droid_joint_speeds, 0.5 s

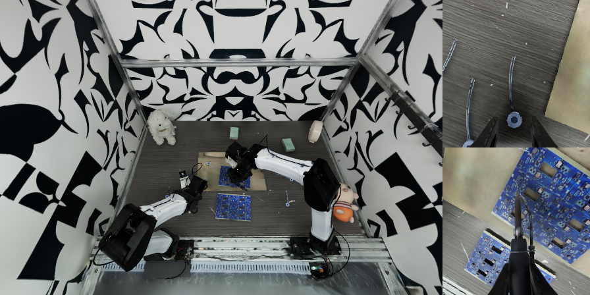R joints 47 113 90 -54 -8 23, 278 21 91, 4 25 -97, 42 -88 -21, 23. L joints -31 74 25 -15 -27 -45, 247 242 27, 54 19 -82, 34 -94 0, 33. Camera -131 93 900, 60 -2 -80, -3 -100 0

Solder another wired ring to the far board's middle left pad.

[0.00, 0.00, 0.00, 0.00, 0.00, 0.00, 1.00, 0.00, 0.11, -0.06, 0.17, 0.00, 0.00, 0.63]
